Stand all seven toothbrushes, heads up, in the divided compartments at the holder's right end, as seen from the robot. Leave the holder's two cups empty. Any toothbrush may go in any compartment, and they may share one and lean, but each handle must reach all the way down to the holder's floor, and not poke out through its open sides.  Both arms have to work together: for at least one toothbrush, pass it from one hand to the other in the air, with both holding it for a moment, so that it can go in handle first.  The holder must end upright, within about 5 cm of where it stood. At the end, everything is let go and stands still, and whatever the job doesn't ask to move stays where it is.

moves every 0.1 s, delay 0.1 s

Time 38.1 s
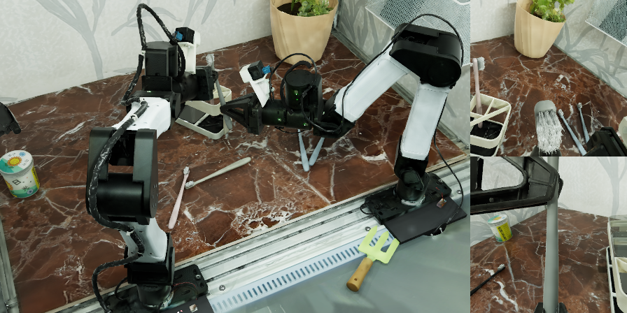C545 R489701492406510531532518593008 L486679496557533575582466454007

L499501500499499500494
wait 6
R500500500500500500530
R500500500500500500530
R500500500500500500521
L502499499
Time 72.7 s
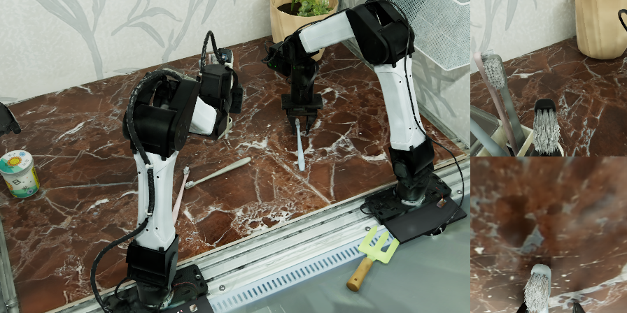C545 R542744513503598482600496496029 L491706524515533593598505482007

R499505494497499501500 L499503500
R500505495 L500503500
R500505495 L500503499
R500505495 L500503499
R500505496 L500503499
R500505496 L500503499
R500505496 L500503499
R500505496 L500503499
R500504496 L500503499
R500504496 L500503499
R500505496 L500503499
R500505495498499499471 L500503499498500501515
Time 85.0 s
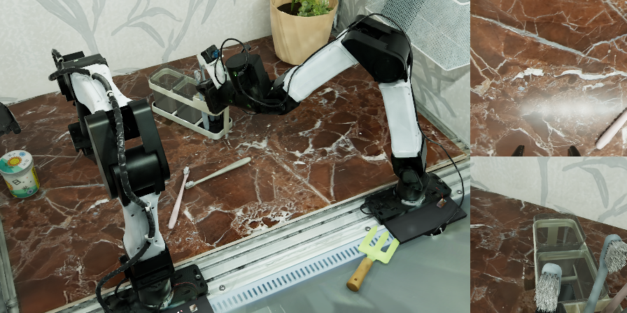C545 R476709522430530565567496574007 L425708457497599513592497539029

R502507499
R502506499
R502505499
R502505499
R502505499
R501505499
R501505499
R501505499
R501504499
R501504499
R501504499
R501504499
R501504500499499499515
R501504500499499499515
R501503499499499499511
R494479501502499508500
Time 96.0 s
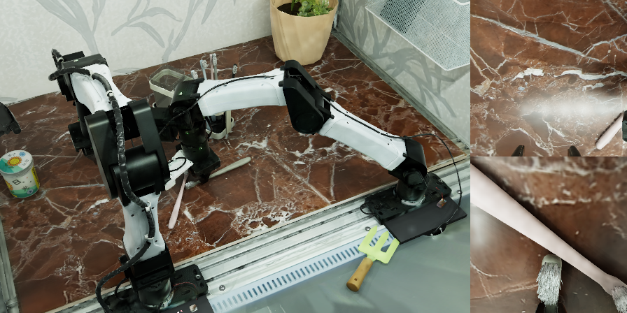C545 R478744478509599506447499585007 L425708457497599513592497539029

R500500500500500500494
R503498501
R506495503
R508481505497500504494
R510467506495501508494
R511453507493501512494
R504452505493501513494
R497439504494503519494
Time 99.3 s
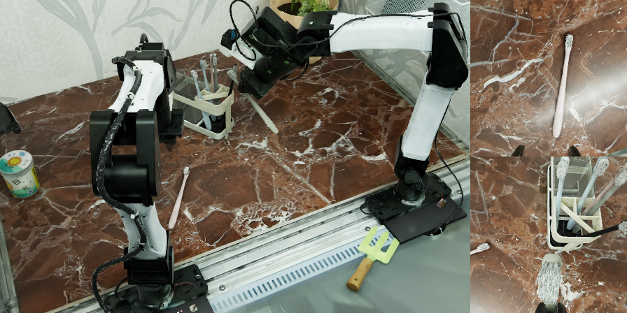C545 R503692498450575543556490582007 L457706464504599515600497493029

R506455506504508517494 L510503502498504500500
R506455506504508517494 L510502502498504500500
R506455506504508517494 L510502502498504500500
R506457505504507517494 L509502502498504500500
R505459504503506516494 L507503501498503500500
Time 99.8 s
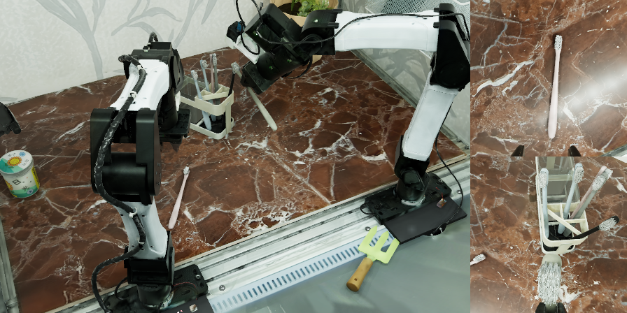C545 R504689500450572549564492577007 L461706464504599515599497488029

R504461503503504515494 L504503501
R503463502503503513494 L503503500
R503463501504502513494 L502503500
R503463501504502513494 L502503500
R503464501504501513494 L502503500
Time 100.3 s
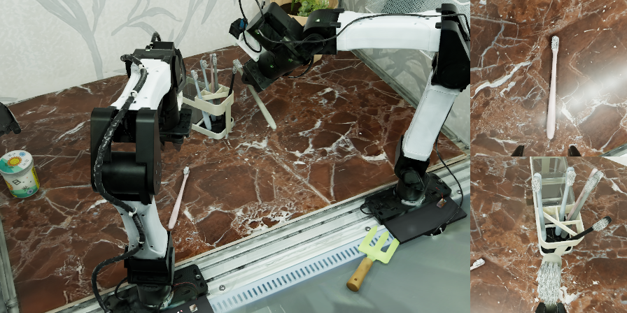C545 R505688501450570550566494575007 L462706464505599515599497487029

R503467501503501512494 L502502500
R501476501502501508494
R500488500501500504494
R499497500
R499498500
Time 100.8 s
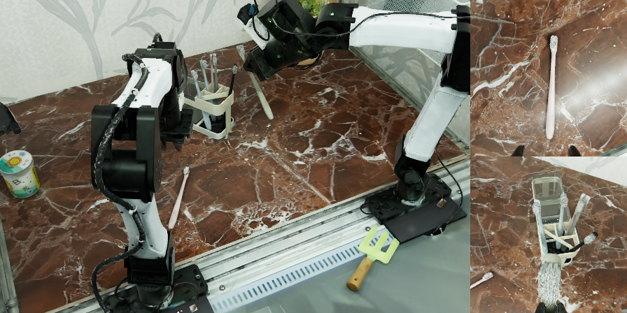C545 R505680501444563553567498574007 L462707465505599513599497487029

hold
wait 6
R489497509505500505494 L501505503499500500500
R479495519509500510494 L502511505498500500500
R470495527513500514494 L502515508497500500500
R467500532515500515494 L502517510497500500500
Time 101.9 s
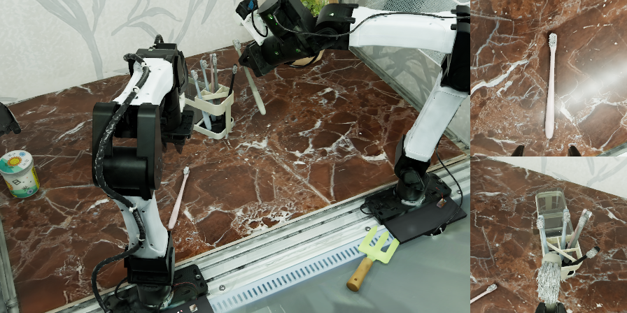C545 R502676503438556555567500574007 L462709465504599511599497486029

R465501533517500515494 L502517510497500501500
R464497533518500516494 L503517510498500501500
R464492533518500518494 L503516510498500501500
R464489533519500519494 L502516511498500500500
R475497523514500514494 L501517510497500500500
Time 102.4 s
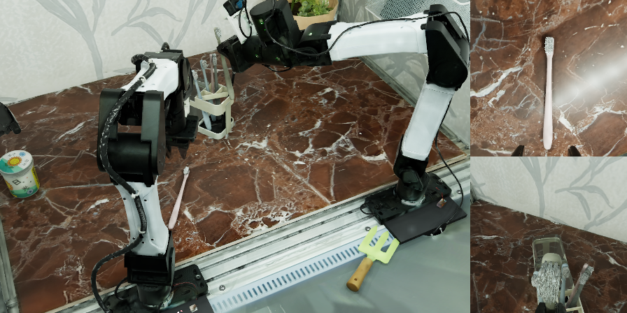C545 R489676516431532564568499574007 L464716468504600504599497485029

R485504512509499509494 L501516511498500501500
R494510503505499504494 L502515511498500501500
R497515501503499502494 L502515511498500501500
R498525501 L502516511498499501500
R498533501 L501516510497499501500
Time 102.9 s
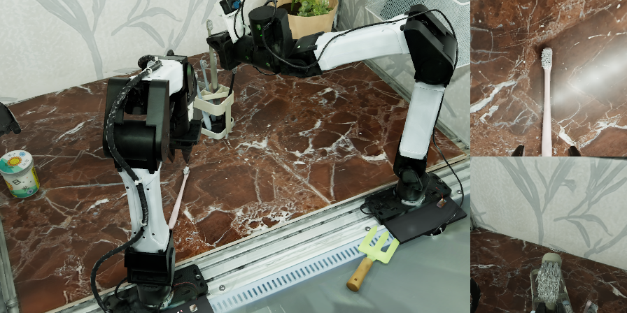C545 R484674520428517567568500573007 L465723471504600499599496484029

R498540501500499497494 L501516510
R498543501 L501516510498499501500
R498548500 L501517509497499501500
R497551500 L501517509497500501500
R496551499499499498494 L500524503493499502500
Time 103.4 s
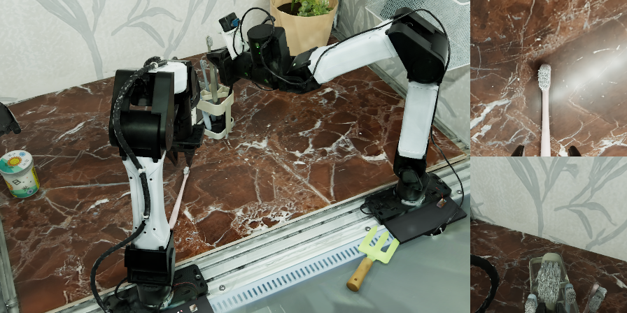C545 R484685520428518567568499573007 L466729474503600495599496484029

R496547499 L499528497491499502500
R497536499 L498526494491499502500
R498530499499499499494 L498521493492499502500
R498527499 L498516494494499502500
R499527498 L498513495495499502500
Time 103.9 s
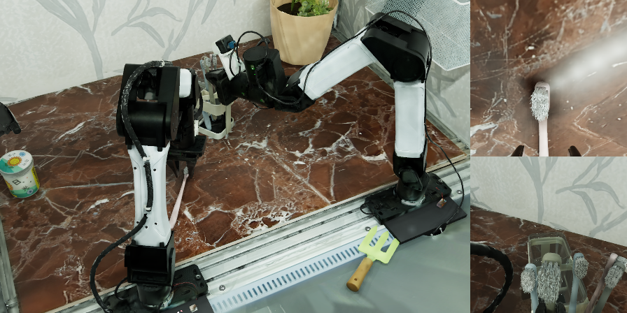C545 R482699521428520567568498573007 L466739474502599484599496484029

R499529498498499497494 L498512495496499502500
R501526497498499497494 L498508496497499501500
R501524497498499497494 L497507495497499501500
R502523498498499497494 L497509494496499501500
R502525498498499497494 L497511493495499502500
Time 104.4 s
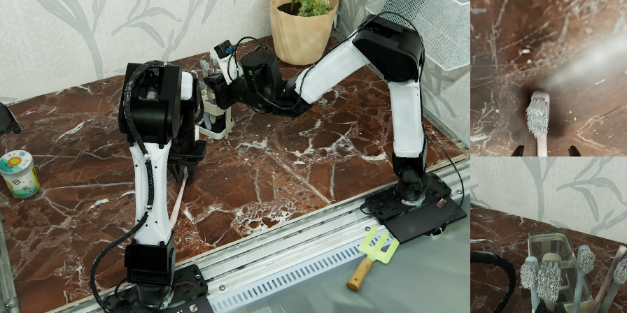C545 R481703521428520567568498573007 L466742473501598480599496484029

R502527498498499496494 L497512493495499502500
R502528497498499496494 L497511493495499502500
R502525497498499496494 L497507494496499501500
R503522497498499497494 L498505495497499501500
R503519497498499497494 L498505495497499501500
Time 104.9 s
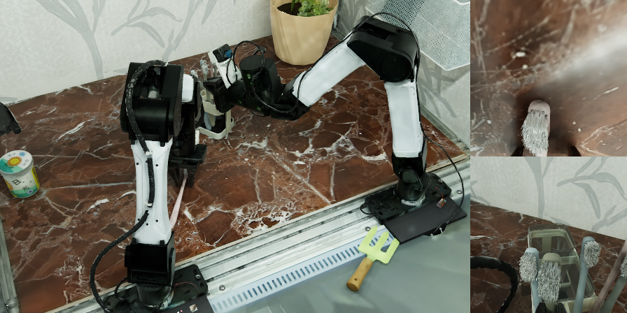C545 R481705521428521567568497573007 L466745472501597477599496484029

R503518497498499497494 L498505495497499501500
R503519496498499497494 L498505495
R503519497498499497494 L498505495
R503517497498499497494 L498505495
R502511498 L498505495
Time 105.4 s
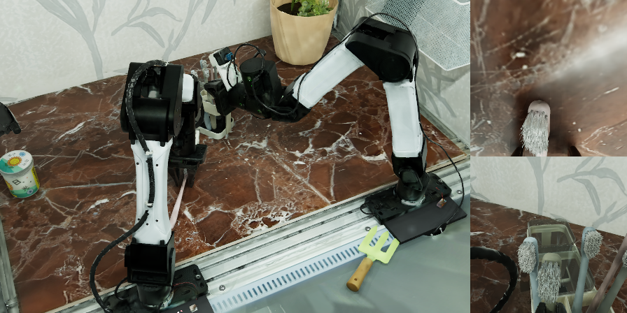C545 R481708521429522567568497574007 L466745472501597476599496484029

R500503499 L498505495
L498505495
L498505495
L499505495
L499505495
L499505495
L498505495
L498505495
L498505495
L499505495
L499505495
R500502500500500500515 L499505495498500501471
R500501500500500500515 L498505495498499501471
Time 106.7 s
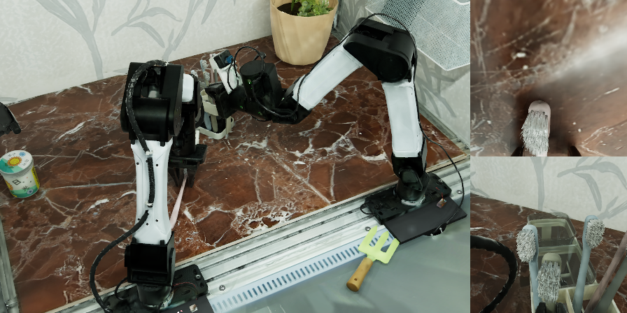C545 R482710521429523566568497574008 L466745472500597476599496484020

R500501499500500500512 L499505495498499500489
L499505496498499500494
R501497501 L500505495498500500494
R501497501 L500505495498500500494
R504492497 L500500496
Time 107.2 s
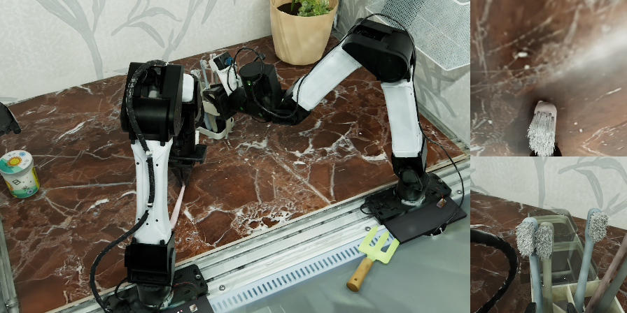C545 R482711521429524566567497574020 L466745472500597476599496484007

R507487494 L499495495
R517482486 L500480497504500500494
R525475479 L501465498510500499494
R529470474 L502452499515500498494
R534472483501505502500 L503441504520499497494
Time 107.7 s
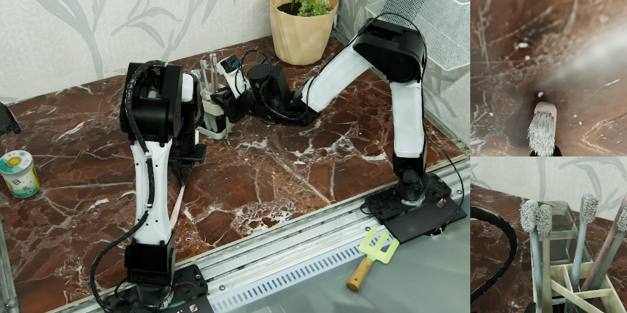C545 R486711517429526565566496575020 L466744471500597477599496484007

R540477493501509501500 L506439508522499497494
R541482500500511500500 L507448506519499497494
R544486507500512500500 L510453506518500497494
R544487512500513500500 L511454508519500496494
R544488516501514499500 L512454510520500496494
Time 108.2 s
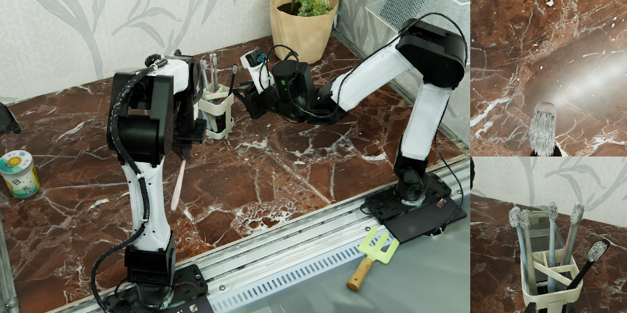C545 R501702512432524570571498570020 L468723475503600502599497484007

R545488519501515499500 L513451515522499496494
R547488519501516499500 L515450518523499496494
R546490518500515499500 L515450520524499496494
R533492512500511499500 L515445523526499495494
R519496508500507499500 L514440525528499495494
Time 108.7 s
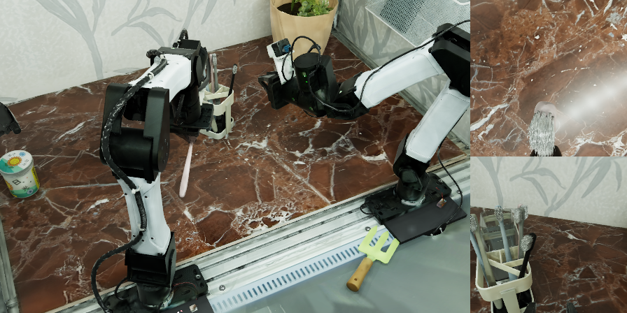C545 R516698517443523579580497559020 L472713478506598518598497483007

R510500503500504498500 L513441525527499495494
R508500503500504498500 L514439525528499495494
R507499503500504499500 L514440524528498495494
R507498503500503500500 L513441523527498495494
R505497502 L509449519523499496494
